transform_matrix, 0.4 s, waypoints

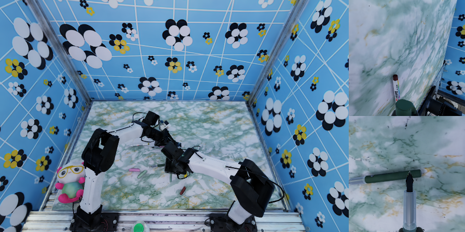R 224 -32 64, 21 27 -94, -5 -96 -28, 10. L 364 -39 72, -15 -83 -53, -2 -54 84, 16. Camera -100 -45 895, 62 0 -78, 1 -100 0
right matrix: 0.975 -0.051 0.215 0.224 -0.109 -0.957 0.268 -0.032 0.192 -0.285 -0.939 0.064; gripper: 0.010
left matrix: 0.989 -0.017 -0.149 0.364 -0.135 -0.538 -0.832 -0.039 -0.066 0.843 -0.534 0.072; gripper: 0.016

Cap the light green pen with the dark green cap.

right matrix: 0.952 -0.139 0.272 0.246 -0.223 -0.925 0.308 -0.031 0.208 -0.354 -0.912 0.082; gripper: 0.000
left matrix: 0.988 -0.020 -0.154 0.365 -0.141 -0.535 -0.833 -0.039 -0.066 0.844 -0.532 0.073; gripper: 0.000
